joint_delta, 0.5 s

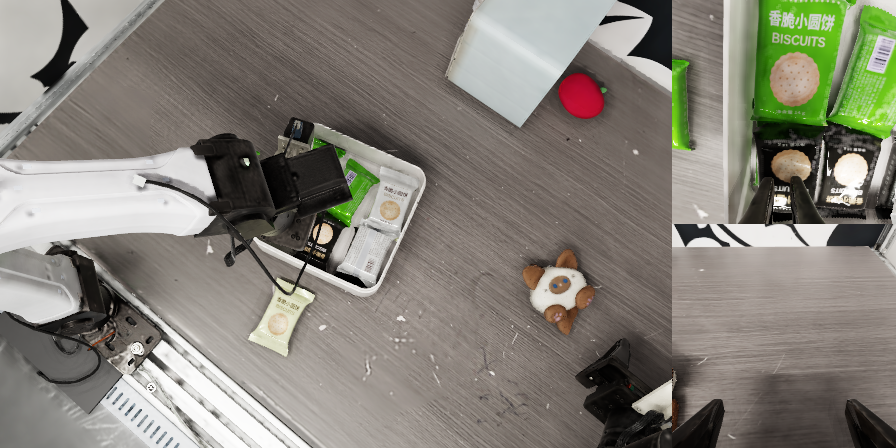R joints 1 92 21 42 4 1, 378 -308 52, 87 -5 -49, -5 -100 2, 85. L joints -33 88 52 -46 -9 -51, 250 178 46, 19 7 -98, 33 -94 0, 11. Camera 145 5 763, 19 15 -97, 62 -79 0

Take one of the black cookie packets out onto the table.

L475534528501499475499
